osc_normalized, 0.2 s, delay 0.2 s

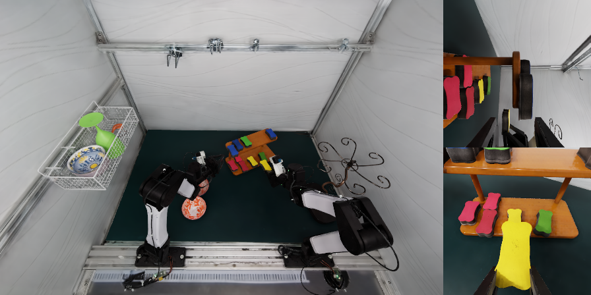R 365 -189 108, 79 40 -45, 46 -89 2, 30. L 415 53 141, 71 -70 -1, -1 -2 100, 40. Camera -150 53 875, 66 0 -75, 0 -100 0

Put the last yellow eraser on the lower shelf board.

[0.019, -0.018, -0.120, -0.004, 0.092, -0.050, 0.45, 0.000, 0.000, 0.000, 0.000, 0.000, 0.000, 0.11]
